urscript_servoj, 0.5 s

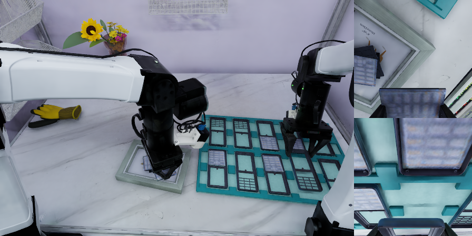R joints -8 109 75 -76 1 -3, 257 -344 57, -36 2 -93, -8 -100 1, 53. L joints -58 103 81 -70 0 6, 167 28 105, -2 1 -100, -90 -43 1, 51. Camera -148 -32 558, 73 5 -68, 5 -100 -2
servoj([-0.1376, 1.9069, 1.3132, -1.3285, 0.0249, -0.0600]) # right
rq_move(111) # right
servoj([-1.0174, 1.7916, 1.4161, -1.2164, 0.0028, 0.1078]) # left
rq_move(118) # left

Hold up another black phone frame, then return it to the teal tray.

servoj([0.1087, 1.8455, 1.3250, -1.3816, -0.0819, 0.2310]) # right
rq_move(148) # right
servoj([-1.1014, 1.8148, 1.4774, -1.2482, -0.0011, 0.3427]) # left
rq_move(128) # left
